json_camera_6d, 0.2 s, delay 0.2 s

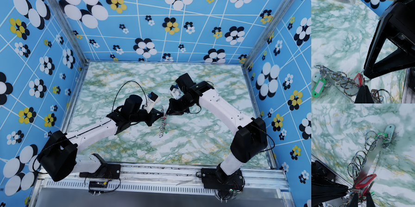R 68 48 841, -53 45 72, 83 12 54, 10. L 27 56 838, 84 0 54, 48 45 -75, 1. Camera 918, -1 -50 -87
{"right": {"position": [0.068, 0.048, 0.841], "rotation": [-0.158, -0.886, 0.436, 0.832, 0.118, 0.542], "gripper": 0.010}, "left": {"position": [0.027, 0.056, 0.838], "rotation": [0.247, -0.893, -0.376, 0.481, 0.450, -0.753], "gripper": 0.001}}

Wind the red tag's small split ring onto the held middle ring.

{"right": {"position": [0.068, 0.048, 0.841], "rotation": [-0.160, -0.885, 0.437, 0.832, 0.117, 0.542], "gripper": 0.009}, "left": {"position": [0.026, 0.056, 0.839], "rotation": [0.247, -0.894, -0.374, 0.486, 0.449, -0.750], "gripper": 0.000}}
